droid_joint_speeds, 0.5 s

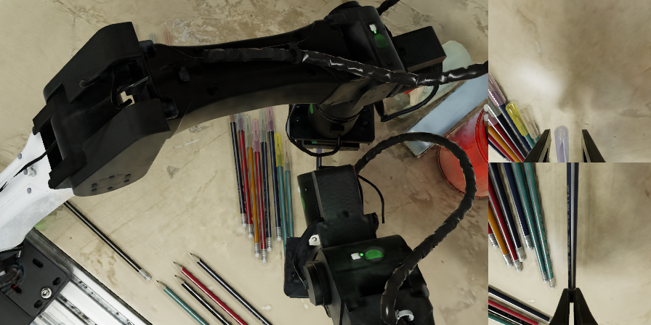R joints 48 106 72 -51 1 13, 236 -42 48, 6 6 -100, 57 -82 -2, 6. L joints -32 135 115 -72 4 -67, 374 52 37, -8 -4 -100, 57 -82 -1, 29. Camera 150 14 756, 19 14 -97, 61 -79 0

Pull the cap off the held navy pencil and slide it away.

[0.00, -0.01, 0.02, -0.03, 0.00, 0.00, 1.00, 0.00, 0.00, 0.01, 0.00, 0.00, 0.01, 1.00]
